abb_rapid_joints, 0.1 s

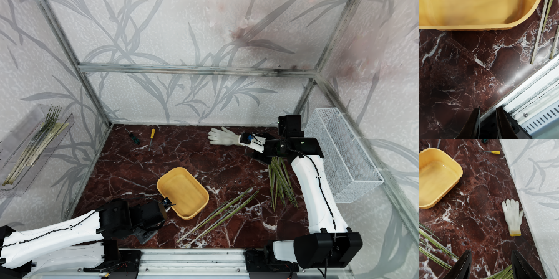R joints 1 79 87 -61 -32 -71, 334 -209 311, 49 55 -68, 87 -26 41, 44. L joints -67 57 48 -71 -13 -19, 99 162 140, 26 -7 -96, -71 -69 -15, 20. Camera -109 -39 895, 64 -2 -77, 0 -100 3
T_ROB_R: MoveAbsJ [1.2,79.3,87.0,-61.1,-32.2,-70.7], vmax, fine, tool0;
T_ROB_R: g_MoveTo 44.2;
T_ROB_L: MoveAbsJ [-67.4,57.0,48.1,-71.0,-13.0,-19.3], vmax, fine, tool0;
T_ROB_L: g_MoveTo 20.3;

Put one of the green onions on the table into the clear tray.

T_ROB_R: MoveAbsJ [5.4,85.1,97.0,-64.6,-44.5,-73.8], vmax, fine, tool0;
T_ROB_R: g_MoveTo 45.3;
T_ROB_L: MoveAbsJ [-72.9,67.6,42.8,-51.0,-7.7,-22.3], vmax, fine, tool0;
T_ROB_L: g_MoveTo 20.7;
